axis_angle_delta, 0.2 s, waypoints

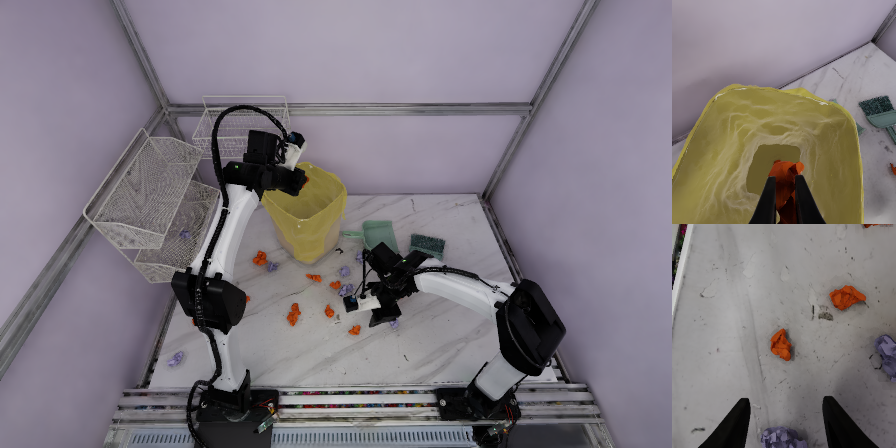R 206 -38 88, -13 38 -91, 96 29 -1, 51. L 496 150 330, 63 -44 -64, -54 -84 4, 10. Camera -127 61 904, 63 -1 -78, -1 -100 0

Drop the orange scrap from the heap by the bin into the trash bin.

right gripper: 5.2
left position: 0.6 0.2 1.7; rotation: 0.01 -0.96 0.27 3.5; gripper: 0.4
